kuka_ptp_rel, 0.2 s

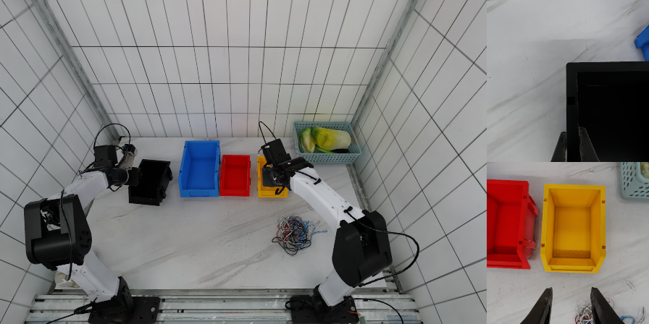R joints 24 93 78 -44 13 20, 388 -171 168, 53 -1 -85, 1 -100 1, 40. L joints 12 101 67 -20 12 14, 446 358 104, 61 -9 -79, -12 -99 2, 10. Camera -112 -56 878, 63 0 -78, 0 -100 0

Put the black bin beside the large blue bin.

R: GRIP(40.2)
L: PTP_REL {A1 -2.76, A2 2.71, A3 3.07, A4 -0.01, A5 -2.51, A6 -3.06}
L: GRIP(0.0)
